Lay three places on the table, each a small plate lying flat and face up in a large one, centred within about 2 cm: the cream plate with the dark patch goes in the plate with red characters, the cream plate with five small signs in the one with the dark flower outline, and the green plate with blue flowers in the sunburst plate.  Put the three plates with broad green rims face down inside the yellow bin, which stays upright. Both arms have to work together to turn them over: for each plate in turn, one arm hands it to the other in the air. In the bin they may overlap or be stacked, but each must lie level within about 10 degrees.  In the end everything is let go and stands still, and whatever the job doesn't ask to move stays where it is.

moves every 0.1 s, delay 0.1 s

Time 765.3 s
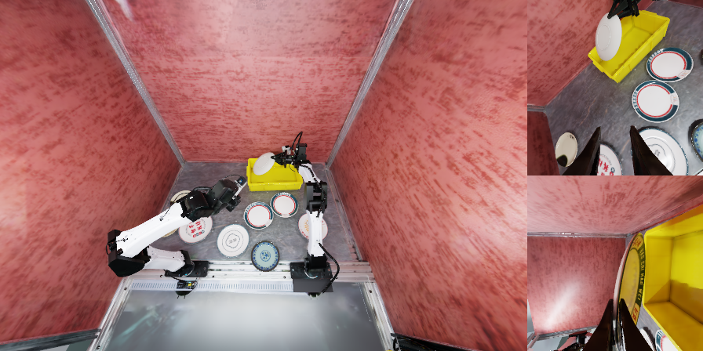C551 R513680430405517528518598500005 L469658350523567571572537442035

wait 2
R492512500499500493496
R483524500499500486496
R483526501499500486496
R478544499496500483496
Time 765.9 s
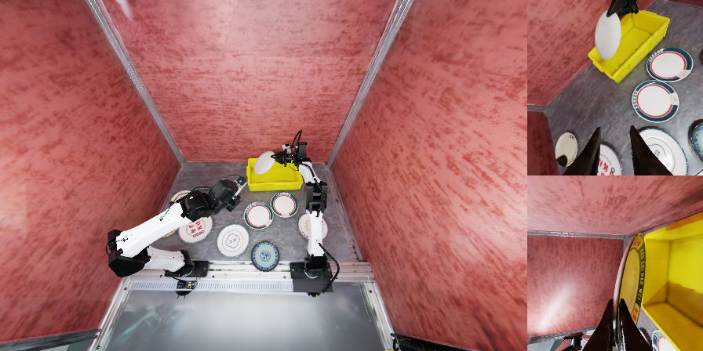C551 R513678431407521529523597505005 L469658350523567571572537442035

R474560497492500481496
R480557498492501483496
R486557497492501486496
R492554497494501489496
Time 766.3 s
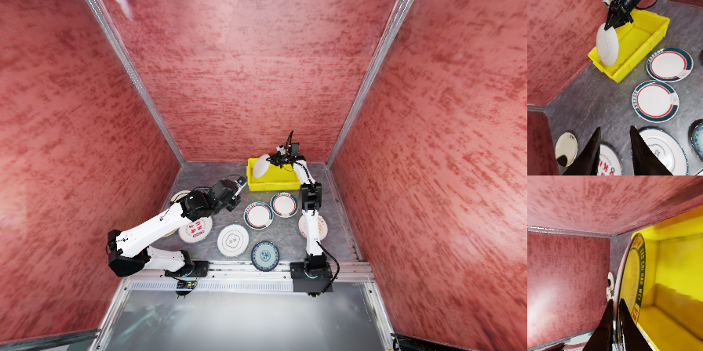C551 R505690431411536528539592503005 L469658350523567571572537442035

R495549499496501493496
R497550499496500495496
R498545499496500497496
R498535499497500498496
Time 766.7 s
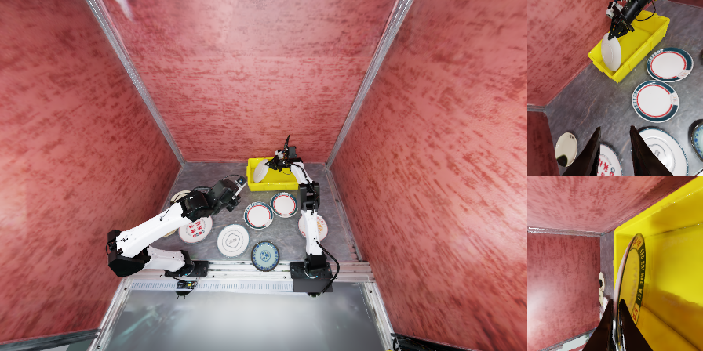C551 R505698431413541528543590501005 L469658350523567571572537442035

R502532499498500496514
R507535499498501493513
R512542499497502490522
R515548497496502488512
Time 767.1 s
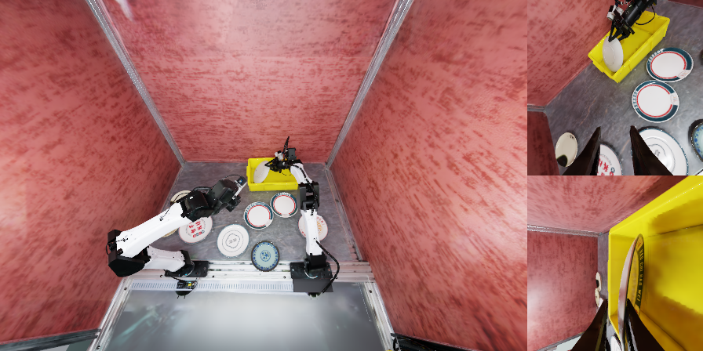C551 R505700431414542529545589505020 L469658350523567571572537442035

R519554496494503487512
R522558496493503487506
R517553495492503489500
R515552494491502490509
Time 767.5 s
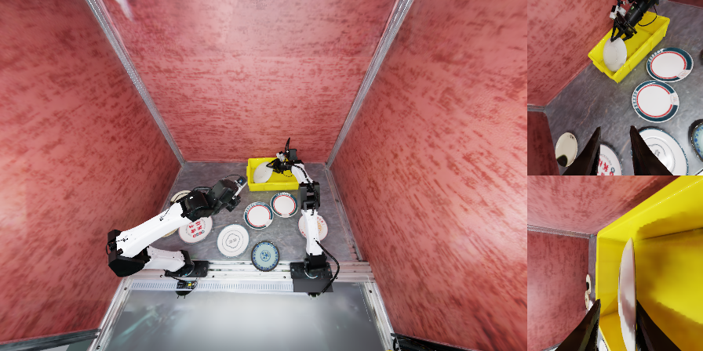C551 R511706432419549532553584507034 L469658350523567571572537442035

R513550492492502490509
R511548492492502490505
R509543492492502492500
R508540492492502492514
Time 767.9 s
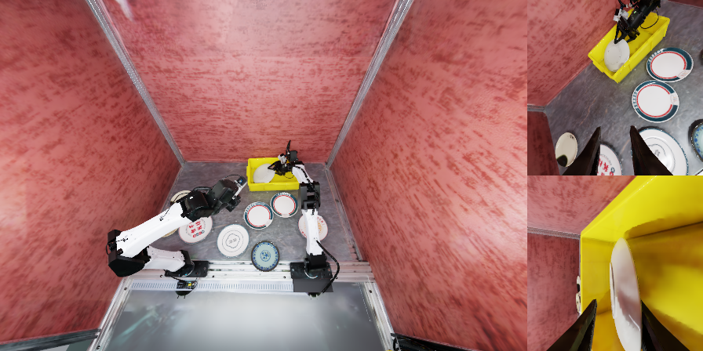C551 R513712433423554533559581506043 L469658350523567571572537442035

R507540492492501492514
R507542491492502492507
R507542491492502492500
R506541491492502492500
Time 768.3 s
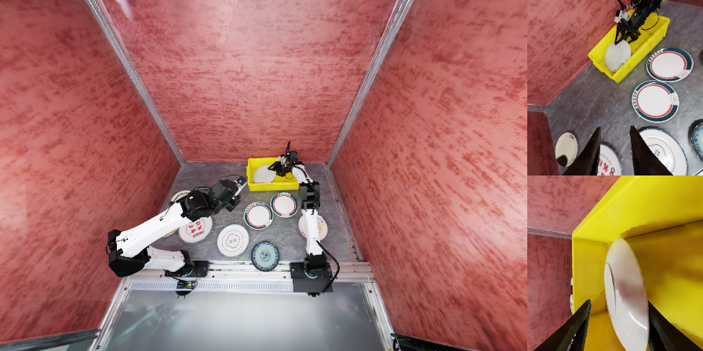C551 R515714433425557534562578506056 L469658350523567571572537442035

R506538492493501492500
R505535492493501494500
R503534491492501495500
R502532491492501496500
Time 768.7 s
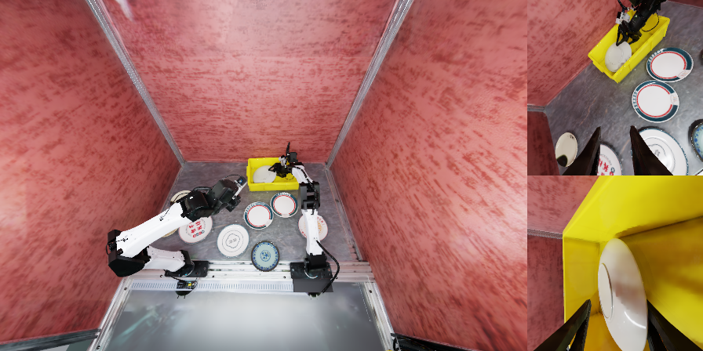C551 R516717433428560535565575506056 L469658350523567571572537442035

R502531491492501496500
R501531490492500497500
R501531490492500497500
R501528490492500497500
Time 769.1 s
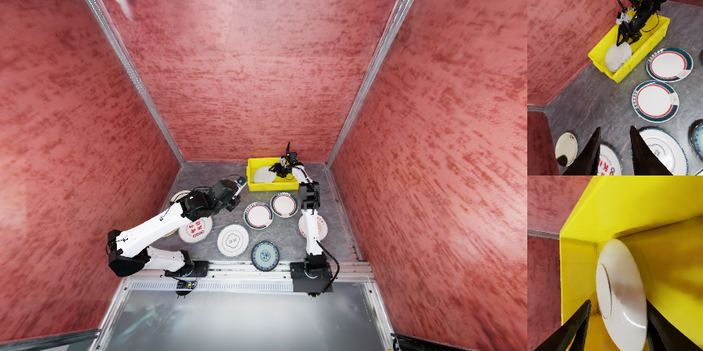C551 R516719432429561534567575504056 L469658350523567571572537442035

R501520492494500498500
R500508496497500499500
hold
R499495501
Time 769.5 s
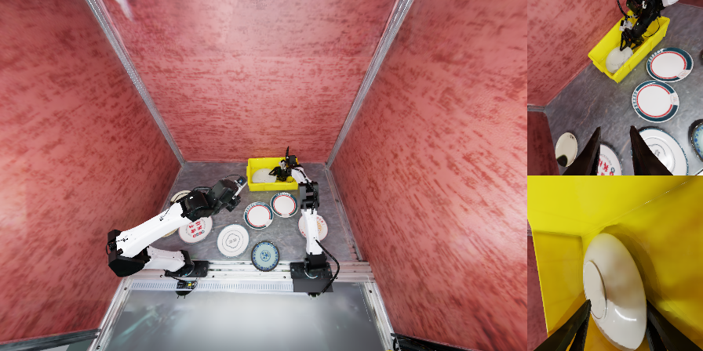C551 R517726430430565530568573499056 L469658350523567571572537442035

R500495501
R500495501
R500495501
R499495501
R499496501
R499496501
R500496501
R500496501
R506496501 L500511502494499496500
R511496502 L500522503488498492500
R515496501 L500531504482497488500
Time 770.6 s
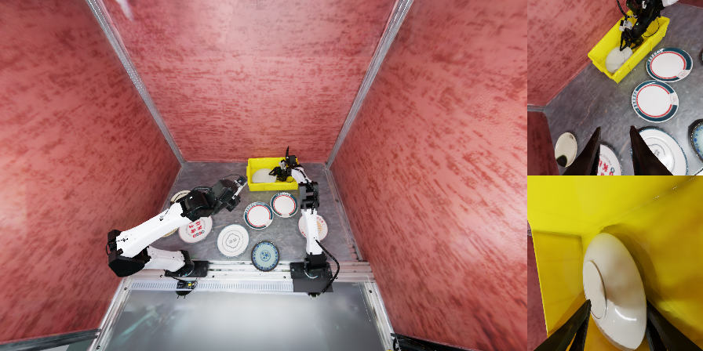C551 R517726430430565530568573500056 L468659350524567570573535442035

R520496501 L503540502478497486500
R522494502 L506545500476498485500
R521493502 L508546499475498484500
R519483501500499501491 L509547499474499484500
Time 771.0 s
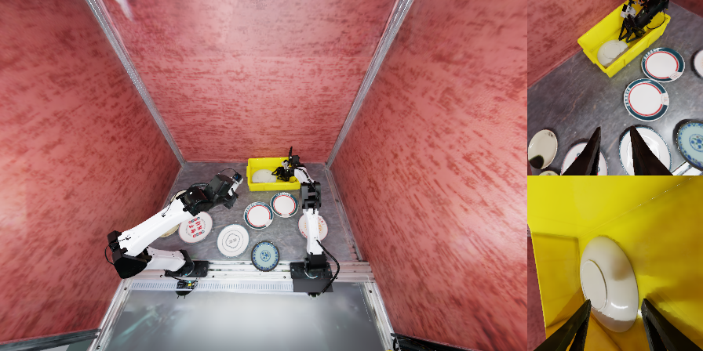C551 R523725431431565531569573500056 L466666353529575560579516441035

R518478498499499501491 L510546498474499483500
R517471493498499501489 L510544498475499483500
R517467488497499501494 L510542497476499484500
R514471487497499501500 L510533496480500487500
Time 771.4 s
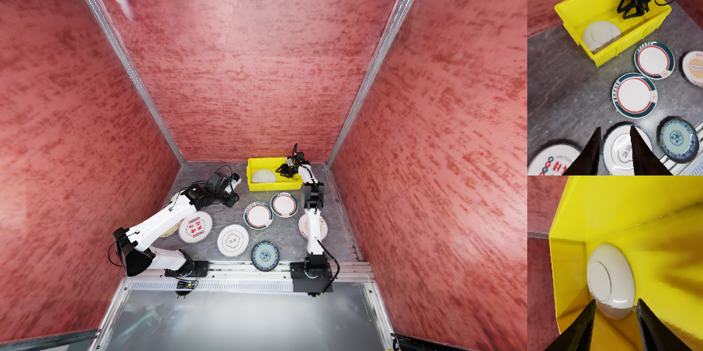C551 R529718431431565532569573500042 L466679355539582543583490445035

R512460484 L510530495482500488500
R511450482 L509529495482500488500
R512443480 L506532496482499488500
R513442477 L505534496481499489500
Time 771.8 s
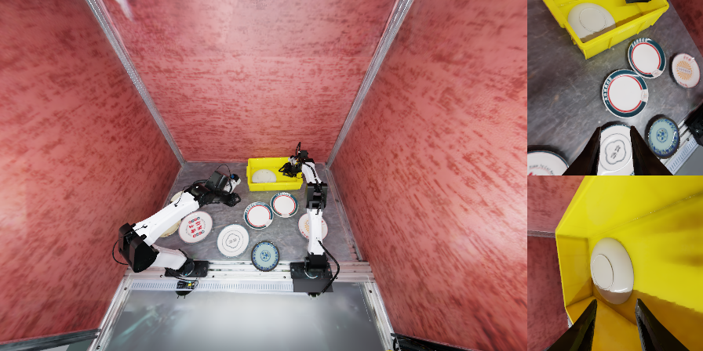C551 R533711428431565530569573499042 L467684356546582534582476448035

R514448475 L505533495480499488500
R514454473 L506531495481499488500
R509471478496500501500 L505534496478499486500
R504482485497500501500 L505538495476499485500
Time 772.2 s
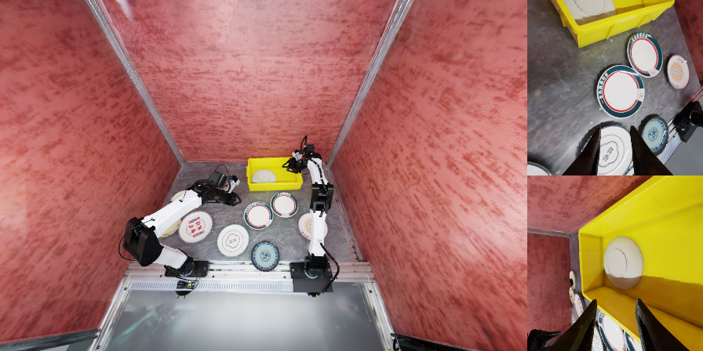C551 R537696422431565532569573501042 L468692357554581522579459455035

R501487491 L505541495474498484500
R500488494 L506541494474498483500
R500488495 L507538493474498482500
R500488495 L507535494474498481500
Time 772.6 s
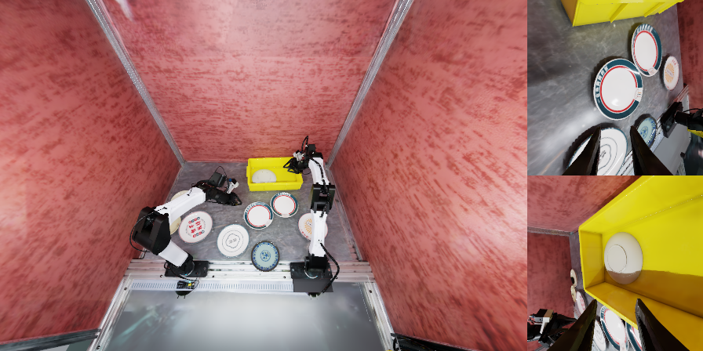C551 R538696421431565530569573499042 L467703359562578509576443467035

R500487496 L506534493475498481500
R500488498 L506532492477499483500
R500493499 L505525489481500486500
L505521488486500489500
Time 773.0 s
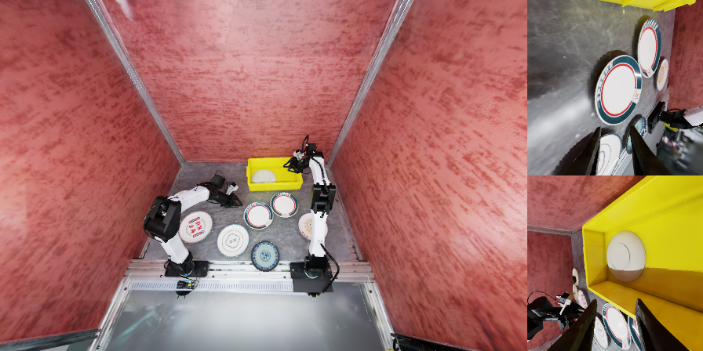C551 R537692420430565531568573500042 L468714361573568497567428483035

R501501501 L504518488489500492500
R501502501 L502518488490500494500
R501502501 L501518489491500495500
R500502501 L500519488491500496500
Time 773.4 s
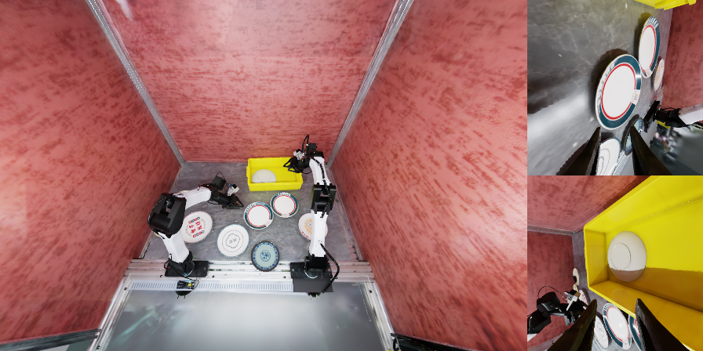C551 R537692420430565531568573500042 L469716361576565495564425485035

L500518487491500496500
L500518487490500496500
L499518487490500496500
L498515487490500497500
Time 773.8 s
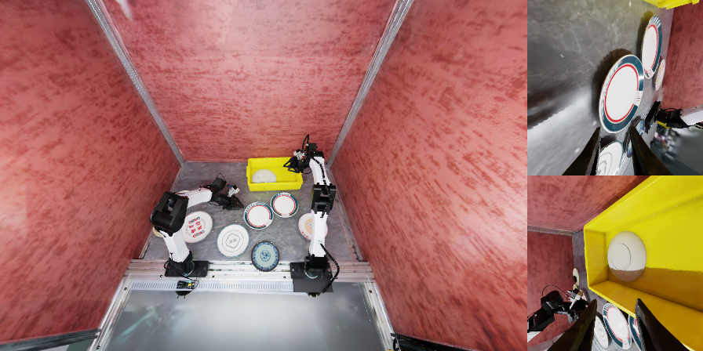C551 R537692420430565531568573500042 L469719361577564495563424485035

L498513486491500497500
L499510486491500497500
L499509486491500497500
L499509486491500497500
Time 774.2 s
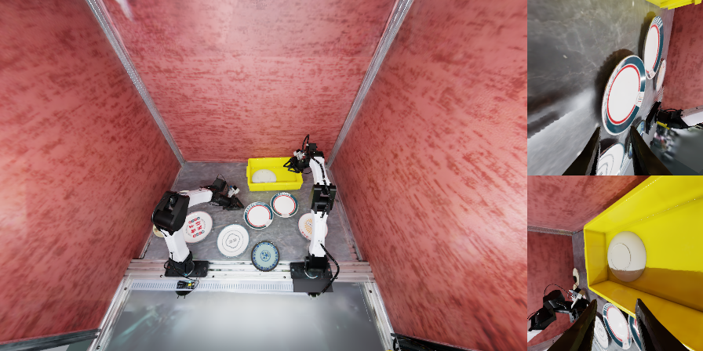C551 R537692420430565531568573500042 L469720362577564495563423486035

L499509485491500497500
L499509487492500498500
L499505492494500499500
L500501496497500499500
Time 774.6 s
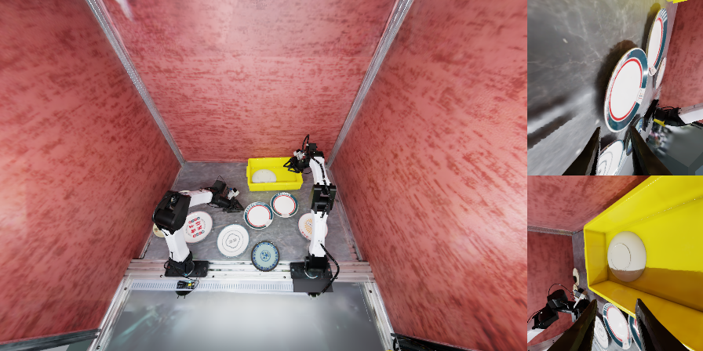C551 R537692420430565531568573500042 L469723358578562490561421491035

L500499498
hold
hold
hold
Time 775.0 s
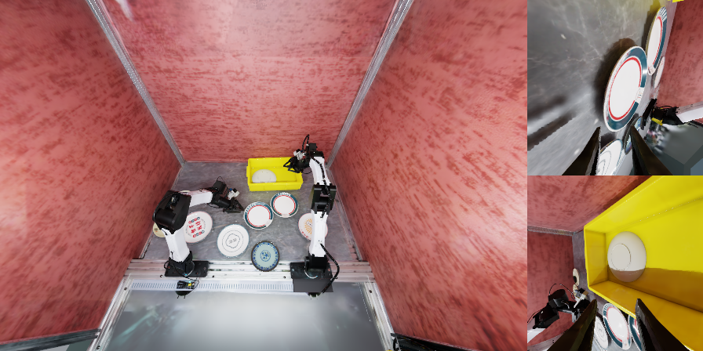C551 R537692420430564531568573500042 L469723358579561490560421492035

L500508500
L500515501
L502521500
L504523501
L506518502
L508514503504500500500
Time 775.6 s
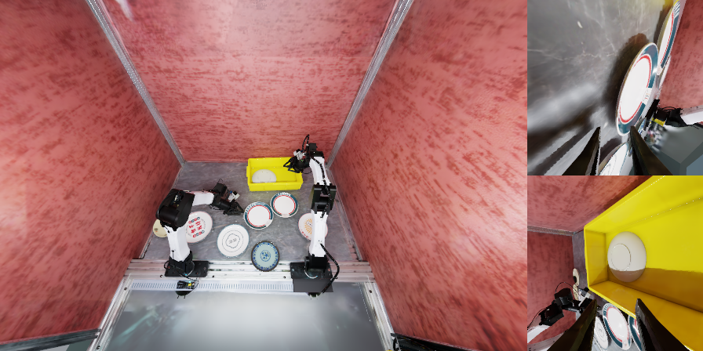C551 R537692420430564531568573500042 L469729357578561489561421495035

L511510503504500500495
L514510502503501500495
L517511500502501501494
L518511500
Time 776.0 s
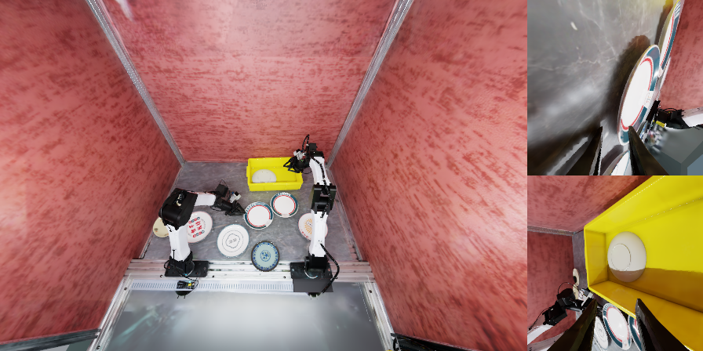C551 R537692420430564531568573500042 L472731358580560489559420493030

L520510500502500503495
L519511500502499503500
L512510501501498504500
L506510503501498504500
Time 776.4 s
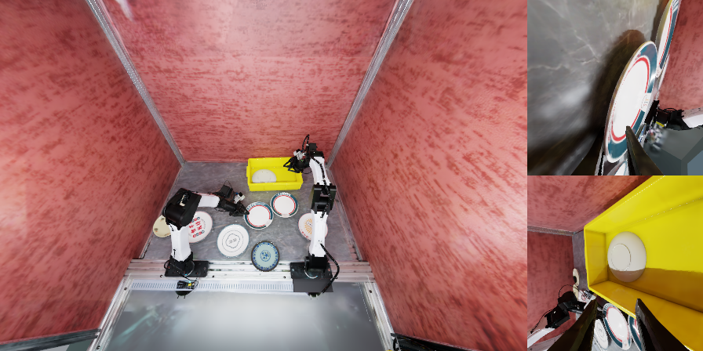C551 R537692420430564531568573500042 L479731356580558488558419492025

L501509503501498504500
L501510503502499504500
L501510503502499504500
L501510503503499504475
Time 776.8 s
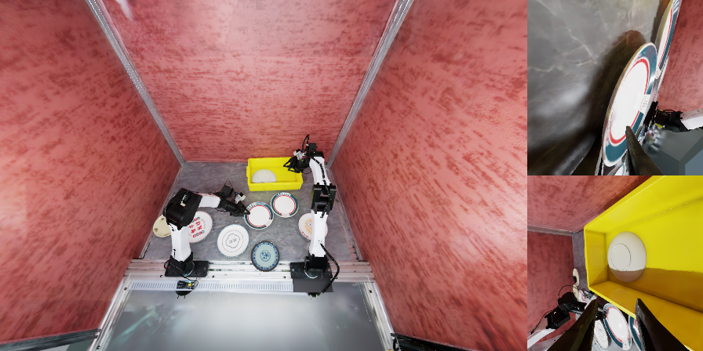C551 R537692420430564531568573500042 L479731357580558489558419493025

L500509502502499504475
L501504501502500502492
L498504501501499503494
L497504501500499503494
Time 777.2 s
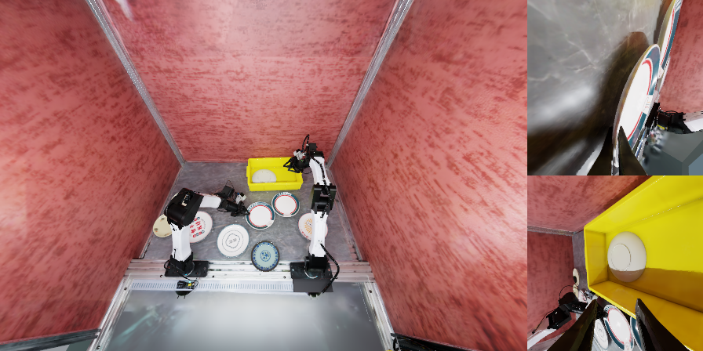C551 R537692420430564531568573500042 L480732357580559489558419491007

L497504500500499503494
L496502501500499503494
L495500500
L495497501
L494495502
L494482495
L494469488
L494462483
R496497491494503501500 L496454479
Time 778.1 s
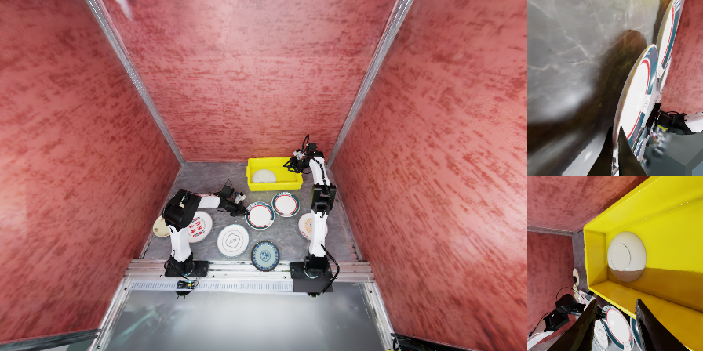C551 R537692420430564531568573500042 L478728355577564492563423491006

R492494482488506502500 L499451476
R492493478486507502500 L504447480501502494495
R488486469482509502500 L506442484506503494495
R485475463481510502500 L506442485510504496495
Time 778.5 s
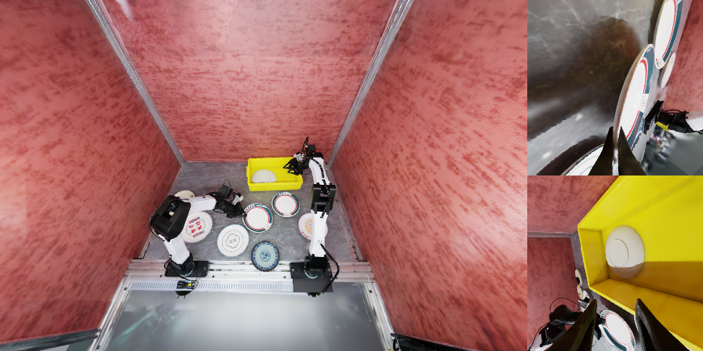C551 R536696417430567526565574485042 L476720349572569493568427492006

R482468458480511502500 L504445488515504499495
R482469456479512502500 L503448491519505501495
R483473455477513502505 L502451495522505503495
R484478455475514502505 L502453497524506504495
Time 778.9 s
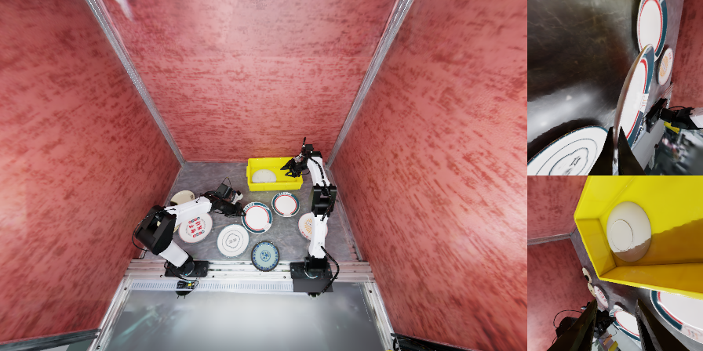C551 R530688406431569520561571465044 L475711345566575501574436480006

R485480454474514502500 L503451499525506504495
R485480453474514502500 L503448501526506504495
R485479453474514502500 L504445504528506503495
R485479453474514502500 L505443505529506503495
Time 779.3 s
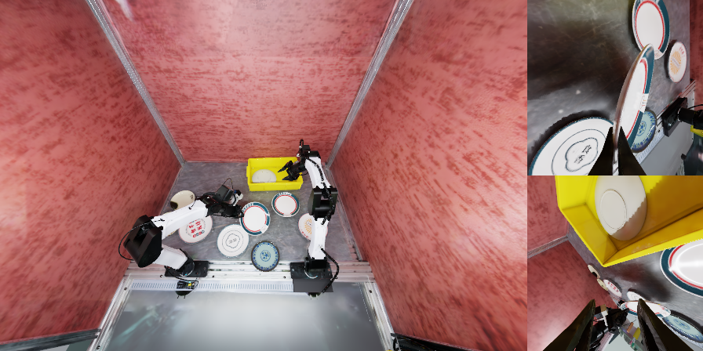C551 R525685396430571512552561441046 L473704343554583514581453465006

R486479452474514503500 L504443505529506503495
R485480451474514503500 L504443505528506504495
R485479451473514503500 L504443505528506504495
R483477452474514504500 L504443505528506503495
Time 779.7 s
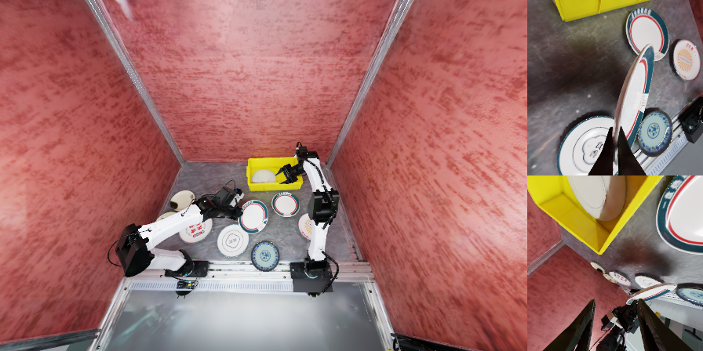C551 R521681386430571505543548424046 L473697342546584529583471453006

R483477451473514504500 L503443504528505503495
R483478450473514504500 L502442504529505503495
R488482461480510503500 L503449506522504499495
R490483464481510503505 L503450507521503498495
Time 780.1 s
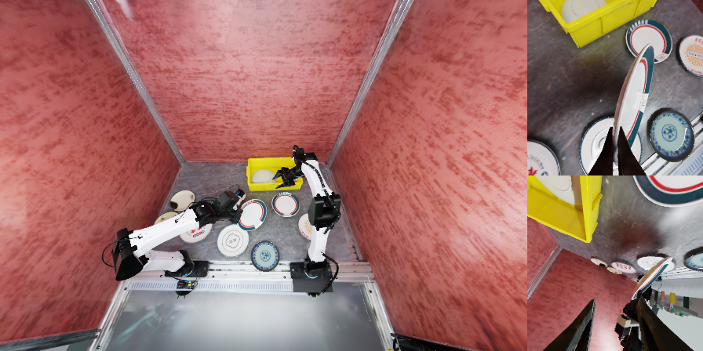C551 R516677376428569498531530410046 L472690341537582544582493444006

R491485466482509503505 L504451506520503498495
R490486465482509503500 L504451505520503498495
R492486470487506502500 L507453503516504494495
R493486472488505502500 L505454505514503493495
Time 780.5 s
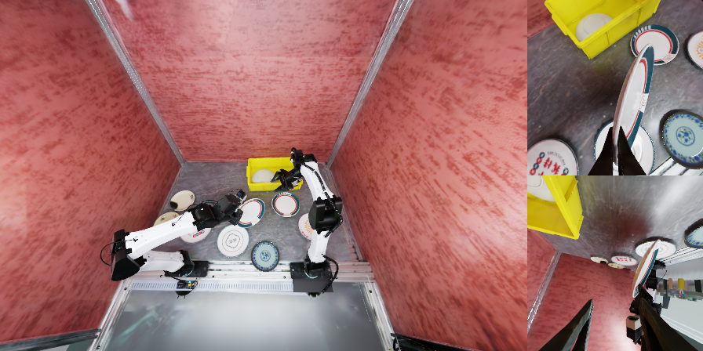C551 R512674369426567494522516404051 L471685341531577556580510441006

R495487474489504502500 L505456505513502492495
R495489474489504502500 L507457503513503492495
R495489474490504502500 L508457502512503492495
R496488475491503502500 L507458503512503491495
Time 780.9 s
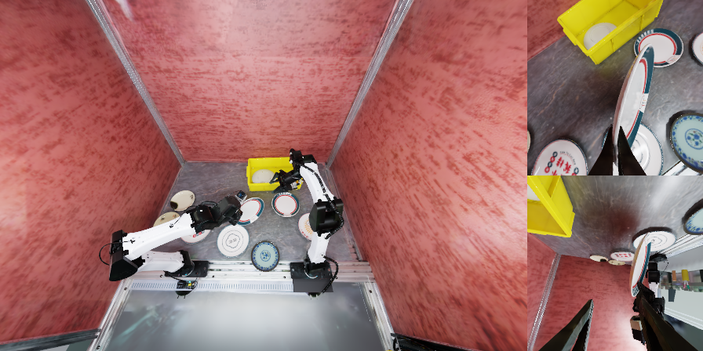C551 R511673366425566493518510402051 L470683341528575560579517442006

R496488476492503502500 L507458503511502491495
R496489476492503502500 L507459503511502491495
R496490477492502501500 L508460502510503490495
R497491480494501501500 L507462503508502489495
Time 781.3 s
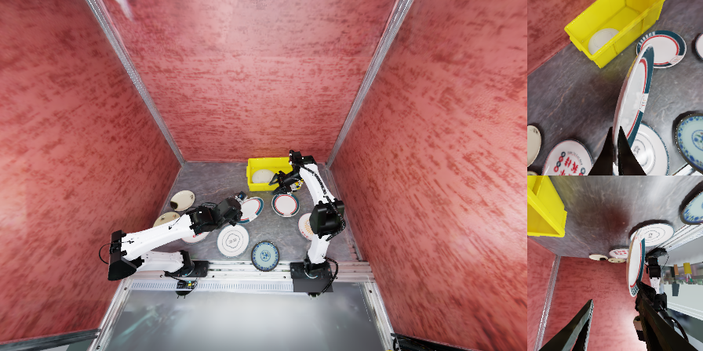C551 R510672363424565491515504401051 L470681341526572564578523442006

R499491483496501501500 L507463503507502488495
R500492484497501501500 L508464503506502488495
R500492484 L508465502506502488495
R500492485 L509465502505502487495
